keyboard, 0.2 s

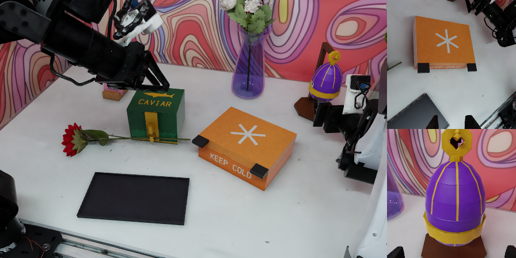R 359 470 682, -5 2 100, 100 -1 5, 90. L -62 303 487, 69 66 30, 66 -40 -64, 21. Camera 566, 0 64 77, 100 0 0

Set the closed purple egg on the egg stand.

R> d1 r5 s5 k6
